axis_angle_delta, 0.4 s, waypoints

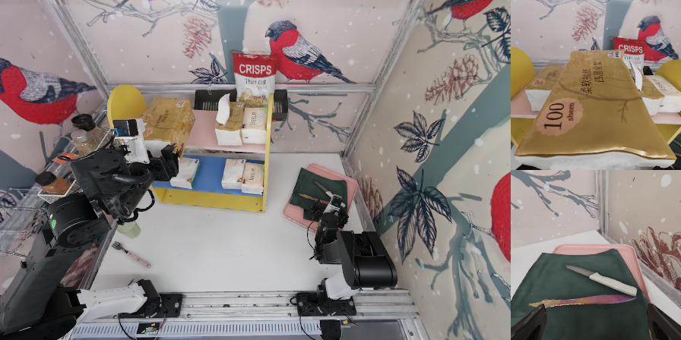R 343 -375 114, 89 -40 -21, -42 -91 -4, 94. L 269 174 532, 98 -13 -14, -12 -99 7, 70. Camera -112 -53 899, 64 -1 -77, -1 -100 0

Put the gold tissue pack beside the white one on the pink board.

right position: 0.0 0.0 0.0
left position: 12.1 -2.2 -3.5; rotation: 0.93 0.34 -0.16 4.0; gripper: 4.5
